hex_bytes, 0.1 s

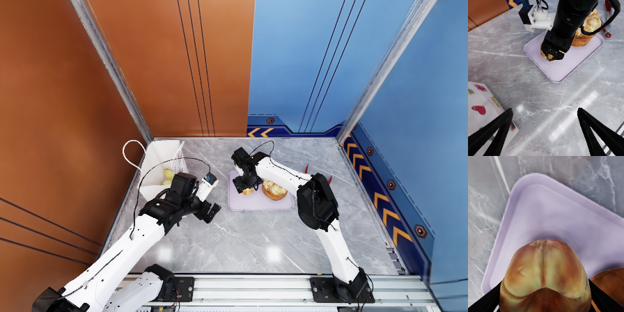R 52 758 449, -9 98 17, 89 0 46, 76. L -98 639 317, 42 76 50, 77 0 -64, 94. Camera 793, 0 76 64, 100 0 0

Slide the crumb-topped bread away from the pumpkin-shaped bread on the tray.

8018047FC7FC8047F011A800800800800800800014
